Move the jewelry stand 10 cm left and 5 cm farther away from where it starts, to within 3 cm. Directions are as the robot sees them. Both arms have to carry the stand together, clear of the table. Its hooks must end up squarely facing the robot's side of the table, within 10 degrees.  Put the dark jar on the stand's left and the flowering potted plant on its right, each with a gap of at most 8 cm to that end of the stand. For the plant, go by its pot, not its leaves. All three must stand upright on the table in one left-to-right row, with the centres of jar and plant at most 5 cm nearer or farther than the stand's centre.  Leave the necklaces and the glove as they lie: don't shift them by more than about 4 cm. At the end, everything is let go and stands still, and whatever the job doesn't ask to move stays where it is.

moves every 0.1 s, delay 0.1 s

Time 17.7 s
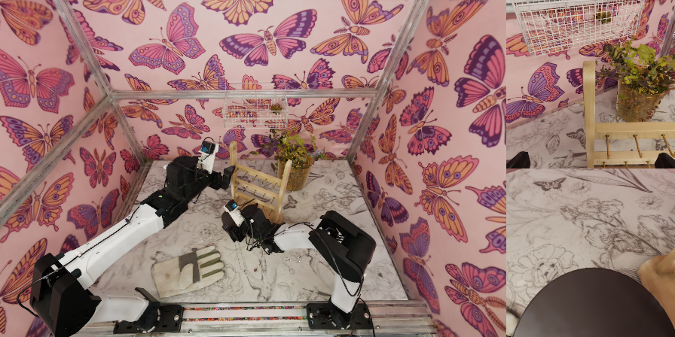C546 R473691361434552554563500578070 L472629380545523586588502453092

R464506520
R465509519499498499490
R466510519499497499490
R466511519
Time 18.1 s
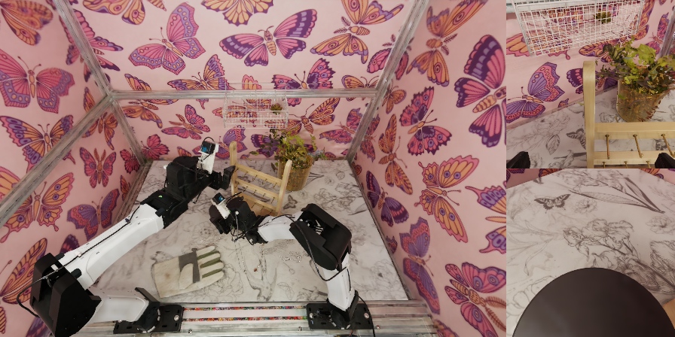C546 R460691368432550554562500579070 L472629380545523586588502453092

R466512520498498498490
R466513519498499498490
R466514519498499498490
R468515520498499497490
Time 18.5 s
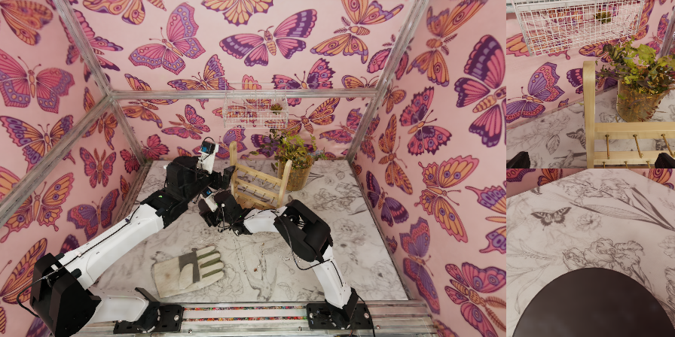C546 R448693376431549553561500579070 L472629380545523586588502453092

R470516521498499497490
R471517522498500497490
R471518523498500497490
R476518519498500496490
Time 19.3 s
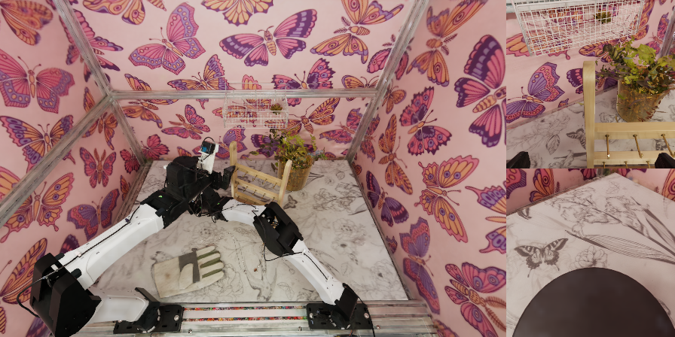C546 R426696392430548554561500579070 L472629380545523586588502453092

R492530505497499495490
R491529506498499496490
R493527504498499497490
R496525502498499497490
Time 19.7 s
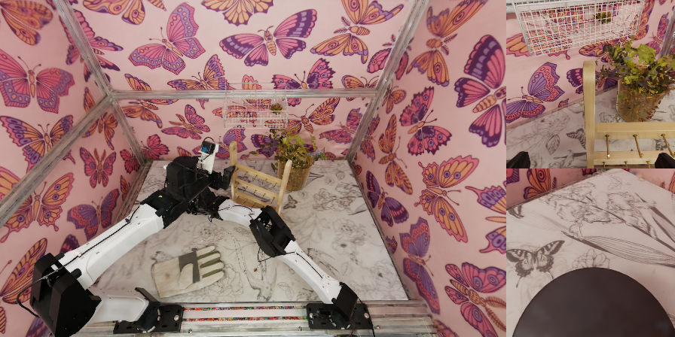C546 R422701395431549553561500579070 L472629380545523586588502453092

R498520500
R498517500
R498516500
R498516500
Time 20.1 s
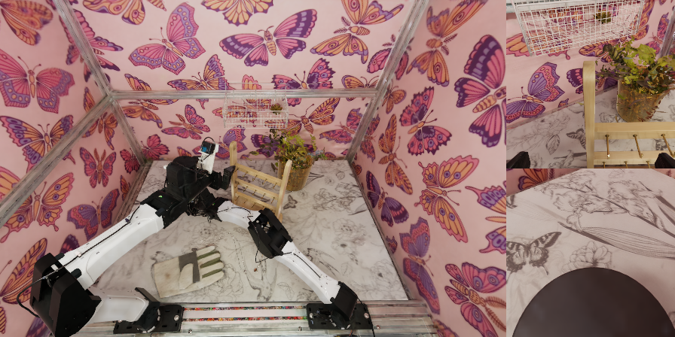C546 R422706396432551552561500579070 L472629380545523586588502453092

R498517500
R499515499
R499511500
R499508499
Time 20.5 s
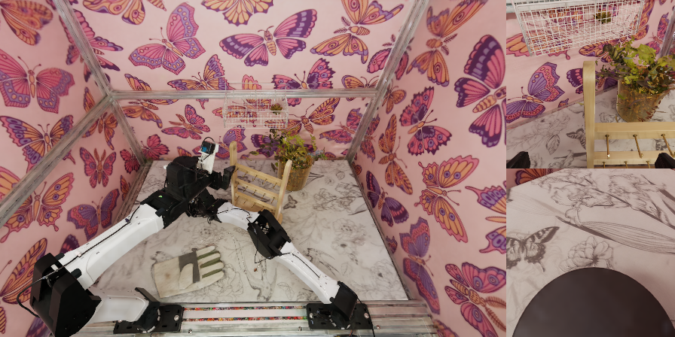C546 R421709396432551552561500579070 L472629380545523586588502453092

R499507499
R499507499
R499507499
R499506500
R499504500
hold
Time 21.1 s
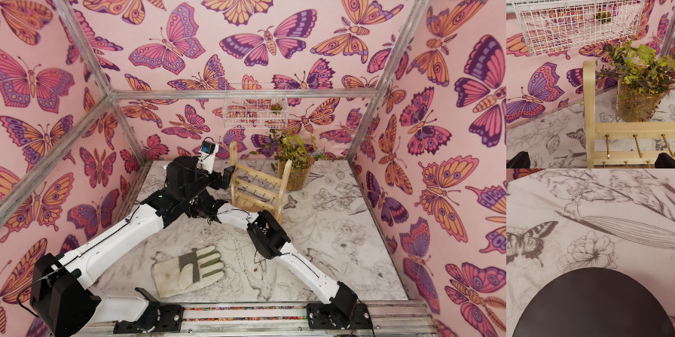C546 R421711396432552552561500579070 L472629380545523586588502453092

R499497500
R499497501
R499497501
R499497500
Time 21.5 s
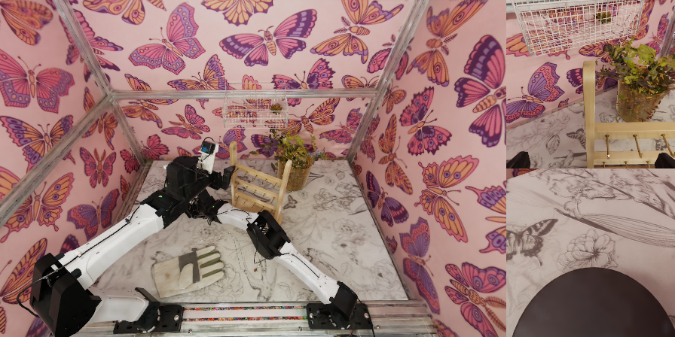C546 R421711396432552552561500579070 L472629380545523586588502453092

hold
hold
hold
R500500500500500500522
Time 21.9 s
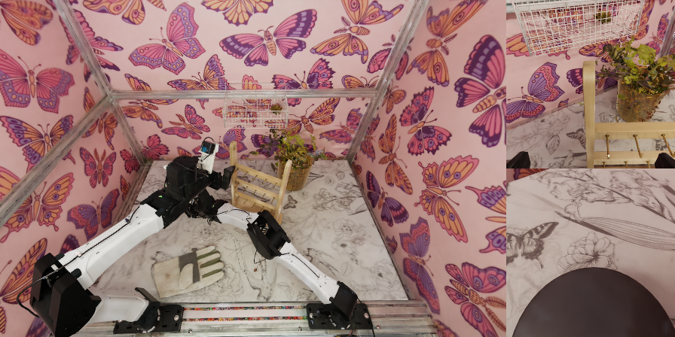C546 R421711396432552552561500579070 L472629380545523586588502453092

R500501500500500500522
R501501500500500500515
R502504499
R502505498
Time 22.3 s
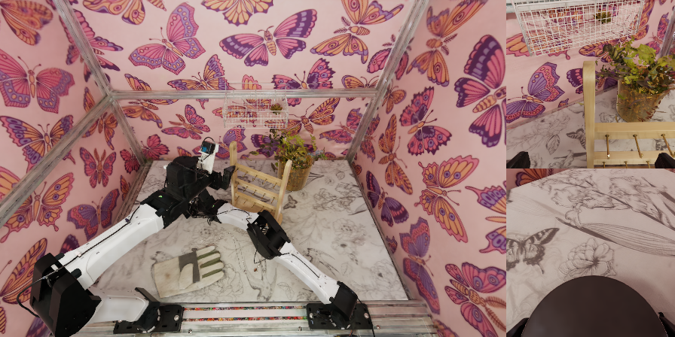C546 R421709397431550553561500579090 L472629380545523586588502453092

R503506498
R511498491
R520489485
R526474480
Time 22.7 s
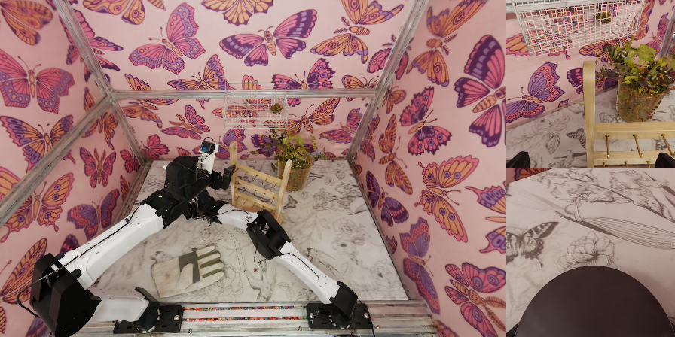C546 R422711395432551552561500579090 L472629380545523586588502453092

R526462480
R525457480502500503500
R524453480504500505500
R524455478505499507500
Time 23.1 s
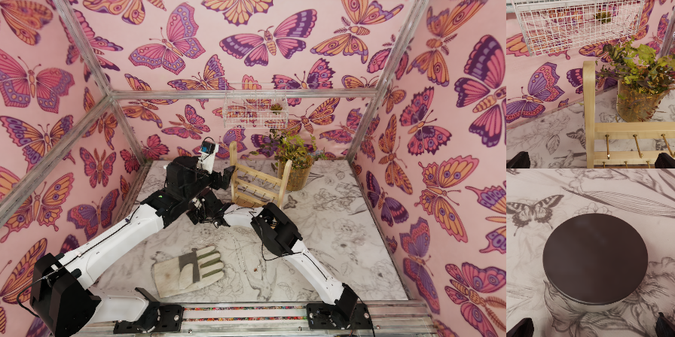C546 R433708387434557550561500579090 L472629380545523586588502453092

R524459477505499507500
R523463475505498507500
R523466473505498507500
R524467472505498508500
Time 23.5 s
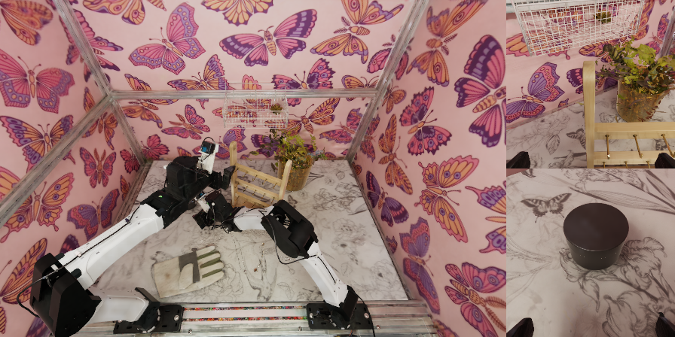C546 R443701378433554551560500580090 L472629380545523586588502453092

R524467472505498508500
R524466473505498508500
R524467473505498508500
R524468473505498507500
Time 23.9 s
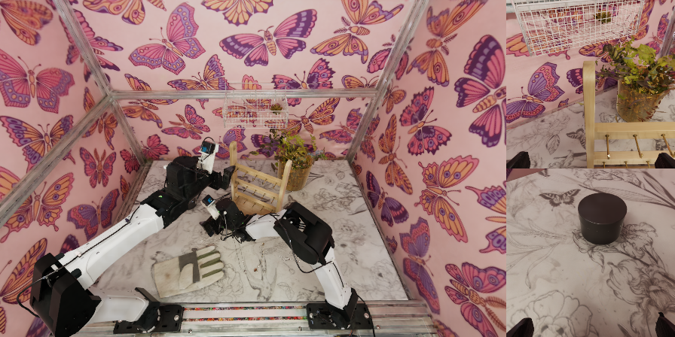C546 R453697368431551550559500581090 L472629380545523586588502453092

R525470472505498507500
R525472472504498507500
R526474471504498506500
R527474473504498506500
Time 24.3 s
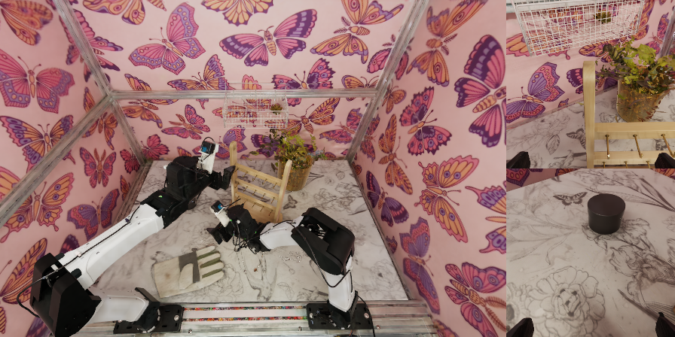C546 R462691358428547551557500582090 L472629380545523586588502453092

R529474473504498506500
R530474476503498506500
R531474477503497505500
R532475479503498505500
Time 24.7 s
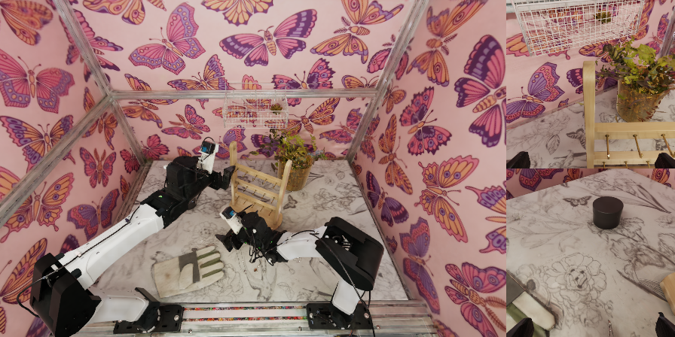C546 R472685349425543550556500583090 L472629380545523586588502453092

R535476481503498504500
R538479485503502503500
R540481489502506503500
R542484493501509502500
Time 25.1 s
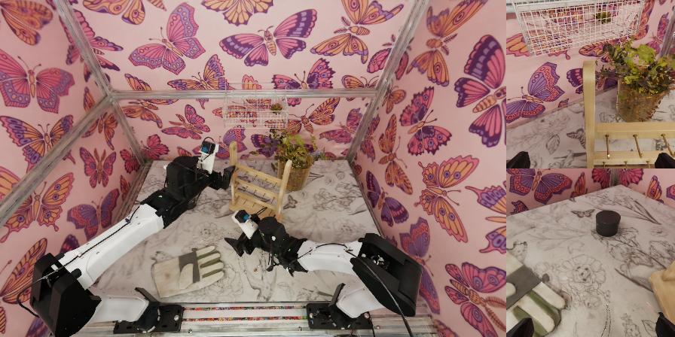C546 R482675342422535551554499584090 L472629380545523586588502453092

R544486496501511501500
R546487502500512500500
R546488504499513500500
R546490506499513500500
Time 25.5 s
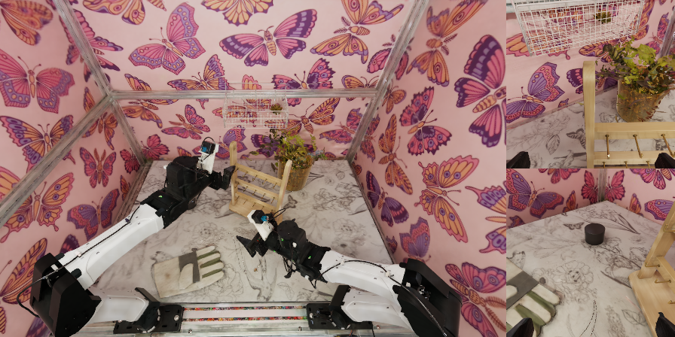C546 R494666340424528558560498580090 L472629380545523586588502453092

R545493505498512499500
R545494506497512499500
R545494505497512499500
R543494504497511499500
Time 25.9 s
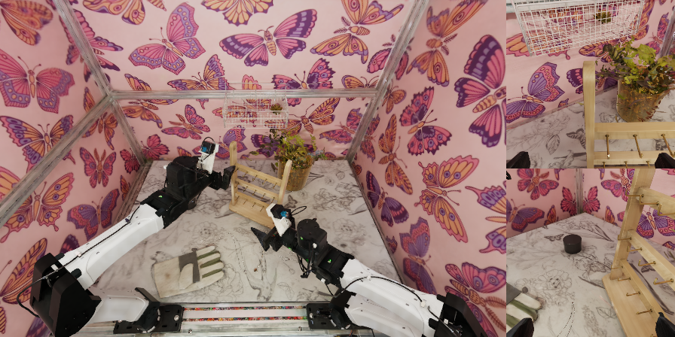C546 R507657342430522568570498572090 L472629380545523586588502453092

R542493503497510499500
R540490504497509500500
R538485505498509501500
R534479507500508502500
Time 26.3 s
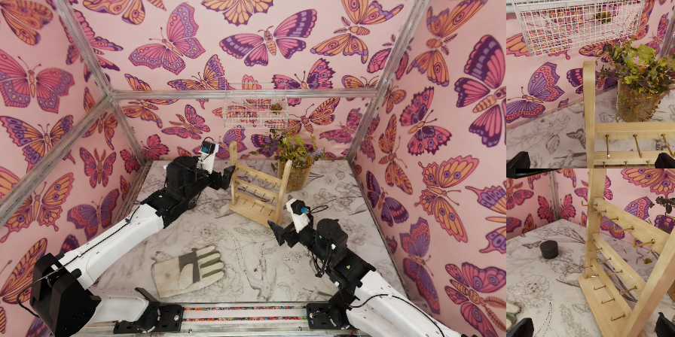C546 R521652345440519577579498562090 L472629380545523586588502453092

R531475508501507503500
R526473510501501504500
R522472512502495504500
R514470517502489505500
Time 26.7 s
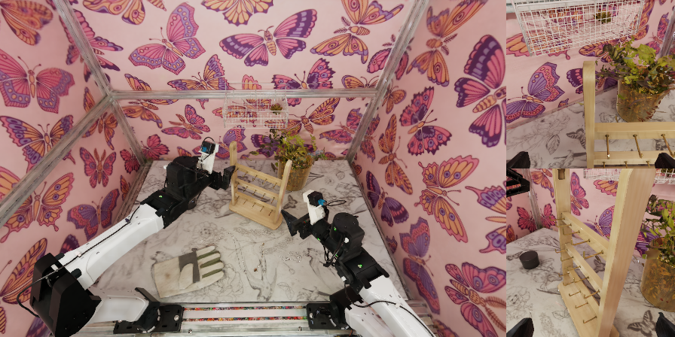C546 R533645349447516583584500554090 L472629380545523586588502453092

R504470520503484506500
R496466523504482507500
R495460523507481507500
R495464513508486506500
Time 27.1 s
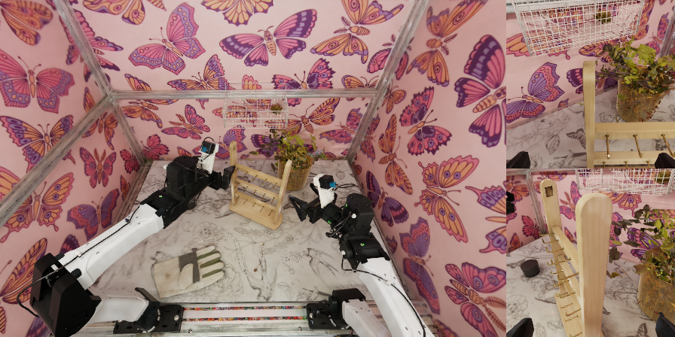C546 R537639359440514578580505560090 L472629380545523586588502453092

R495472502507490504500
R495483494505494503500
R498485494504497502500
R500487497503499502500
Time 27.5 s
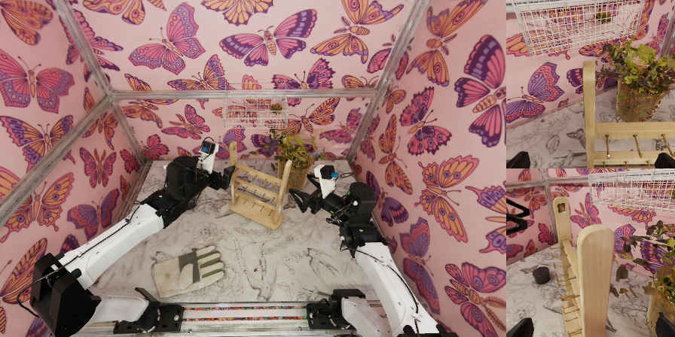C546 R536635362432510573573505568090 L472629380545523586588502453092

R501490497
R502491499
R502494500
R502496500
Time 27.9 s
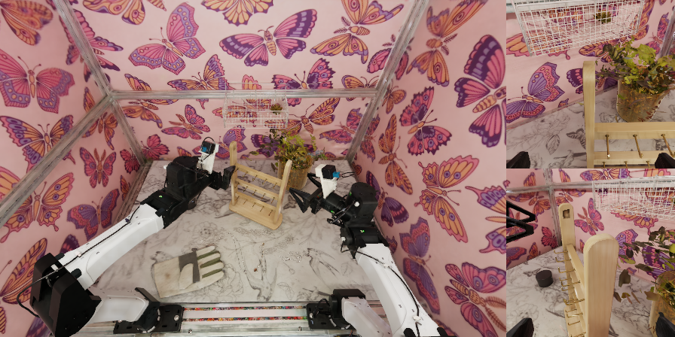C546 R536632361431507572572505569090 L472629380545523586588502453092

hold
hold
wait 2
R494504510499500500492 L504503510500500499492
R488507519499500500492 L509506521500500499492
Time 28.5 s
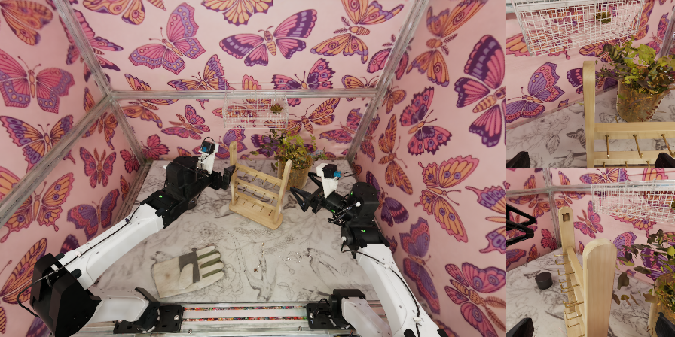C546 R536631361431506572573505569089 L472630380545523586588502453090

R482508526500501500484 L513508530501499499484
R480510530500501499487 L515505533502499499484
R480506529501503499493 L514499533503499498484
R480498528503503500500 L513493534504499497484
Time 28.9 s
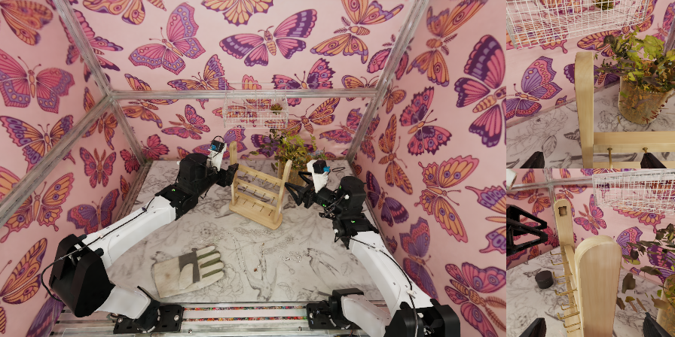C546 R530636368430509571571507570071 L477636388544527585588503453069

R486494520504503500500 L508491524504499497484
R490496517503503500500 L505492520504499498489
R491498515502503500500 L503494518503499498495
R491499511502502500492 L502493515503499498484
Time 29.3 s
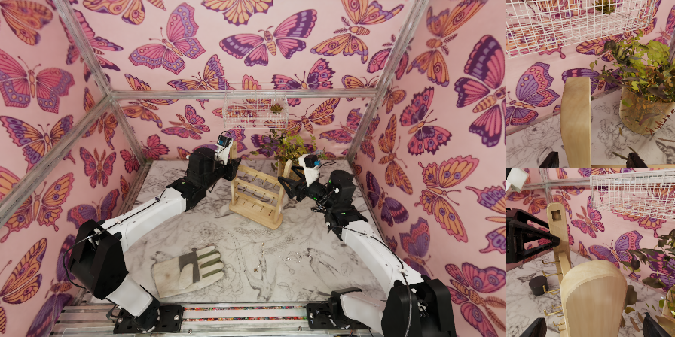C546 R526635374431508571572505569071 L481636395545526586588503453049

R494501507501502500492 L499495511502499498484
R498502504501502500484 L496495506502499499484
R498501503501501500484 L496493505502499499484
R497502503500501500484 L496493505502500498484
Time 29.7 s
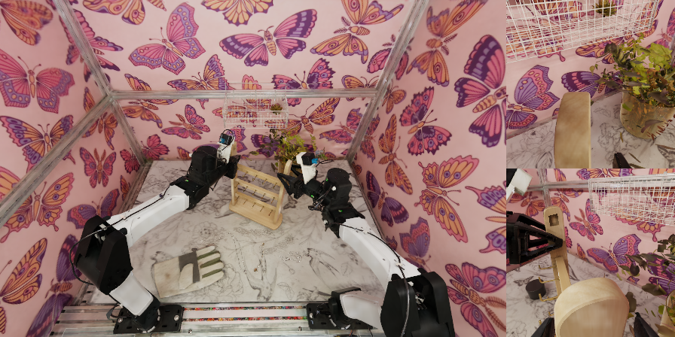C546 R525634376431507572572505569054 L482636397544525586589503454026

R497503502500501500484 L498493504502500498486
R498504502499501500484 L501494503502501498489
R499503501499501500484 L502494501502501499491
R500503501500500500484 L502494501502501499495
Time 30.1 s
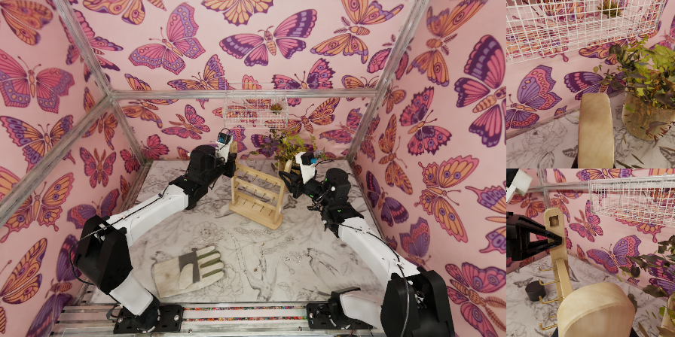C546 R524634376431507572573505568035 L481636398544525586589502454012

R500503501500500499484 L502495501502501500495
R500503501500500499492 L502495501502500500495
R500503501500500499492 L501495500
R500496500500500499492 L500488500
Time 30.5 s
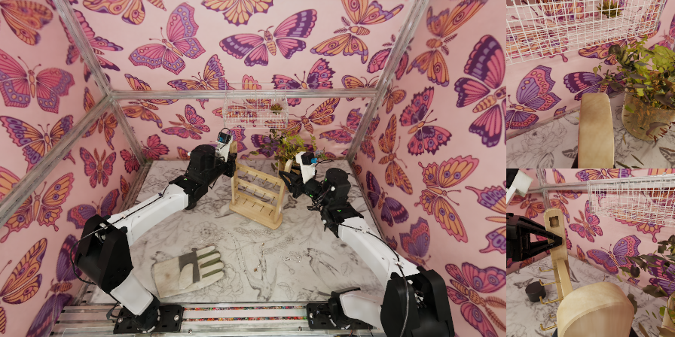C546 R524634376432507573573506568034 L481636399544525586589502454012

R500489500 L499481501
R500479500 L499471501
R499470500 L499462499
R499475498 L498467498503499499490
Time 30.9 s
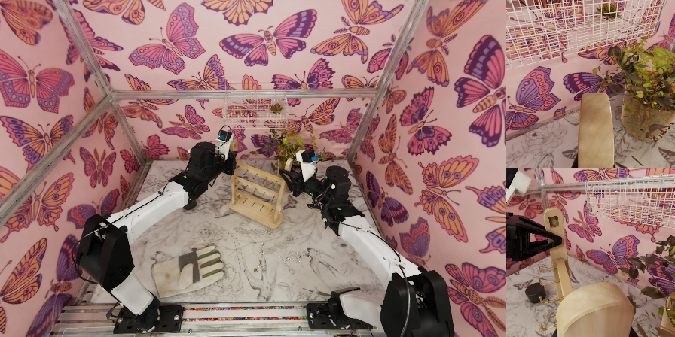C546 R524632377432507573573507568034 L481634400545526586589502454012

R499485497 L499478497
R500496496 L499489496
R500498496 L499491496
R500496496 L499490496
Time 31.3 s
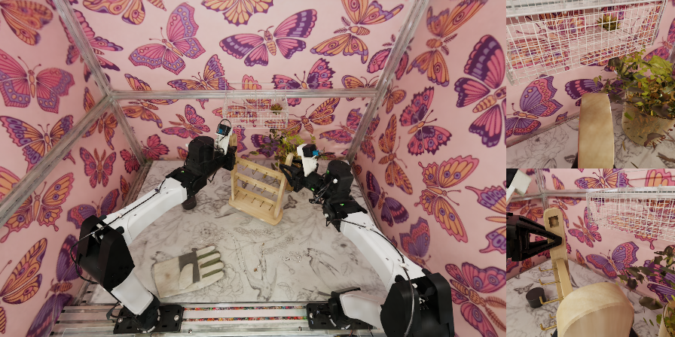C546 R524628377432506573573506568034 L481629400544525586589502454012

R500495497 L499489496
R500495497 L499488497
R500495497 L499488497
R500495497 L499488497503500499490
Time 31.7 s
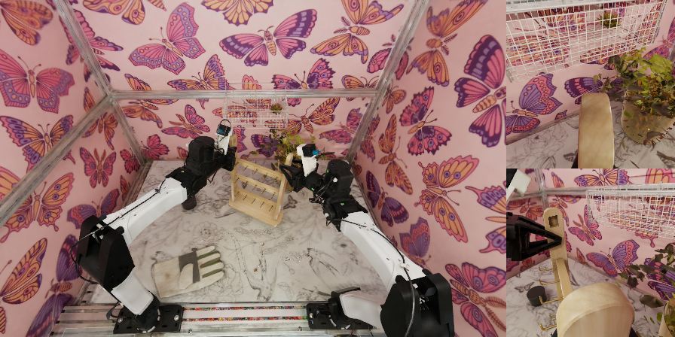C546 R524628377432508573573506568034 L481630400544526586589501454012

R499496497 L499488497503500499490
R499496498 L498489498
R499497499 L498489498
R499498499 L498490498
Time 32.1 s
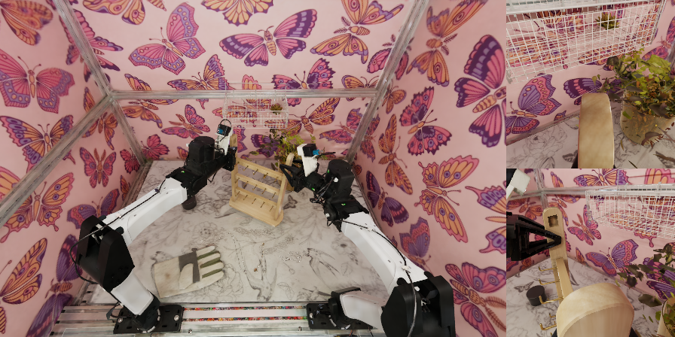C546 R524627377432508573574506567034 L482629399545525586589501453012

L498492499
L498493500
L499495500
L499496500
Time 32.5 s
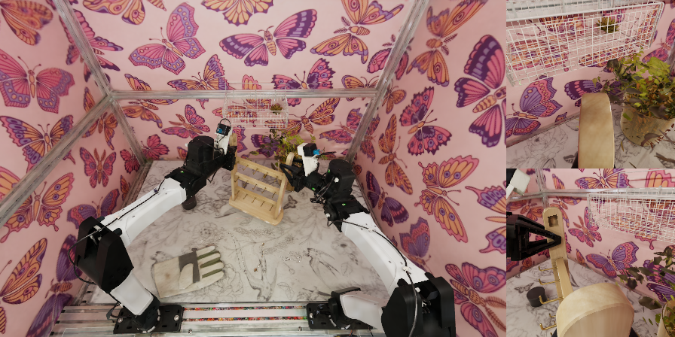C546 R524626376432507573573505568034 L481628399545524586589502454012

R499502501 L499497501
R500502501 L499497501
R500503501 L500498501
R500503501 L500498501
R500503501
R500503501
R500503501
R500503501
R492502509499496500490 L490498502500496500490
R485501517499491500490 L479497503500491500490
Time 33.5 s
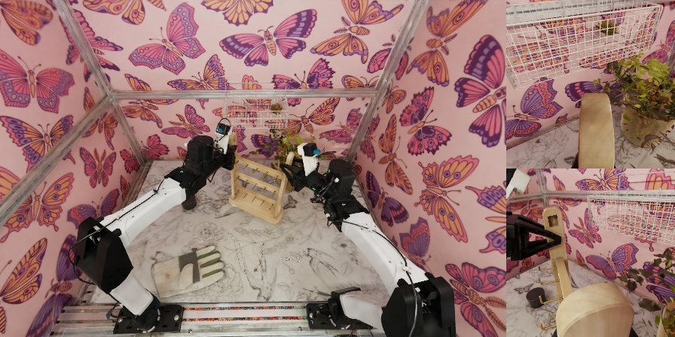C546 R524626377432506573573505568034 L481627399544524586589502454012

R475501526499486500490 L468498504500486500490
R470502529499483499490 L461499502500483499490
R477504520498487499490 L469503500499487499490
R476508519497486499490 L469508499498486499490
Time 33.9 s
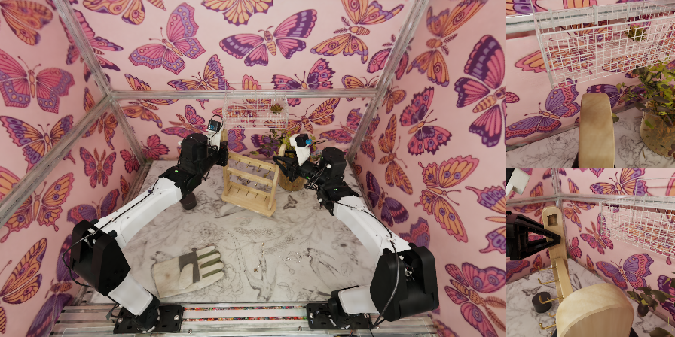C546 R517624385423505563563503577034 L471624401532522592594504466012

R474511522496486499490 L469511500497486499490
R475511522496486499490 L470512501497486498490
R472513523496485499490 L469514501497486498490
R472514522496485499490 L468515500497485498490
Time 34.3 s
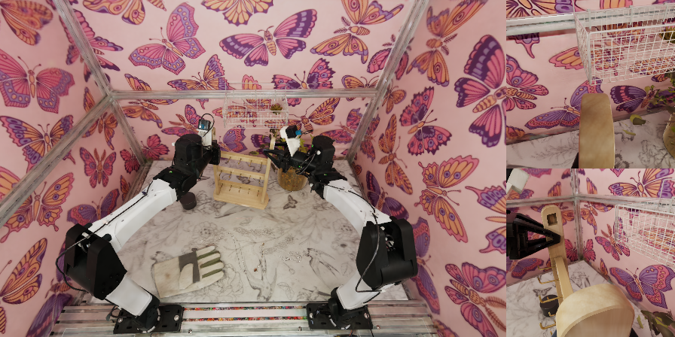C546 R510624393415504552552503585034 L462624402518521596598505480012

R475513520497487498490 L472513499497487498490
R476514516497488498490 L477515498498489498490
R481515513497490498490 L480516498498491498490
R482516512497491498490 L482517498498491498490
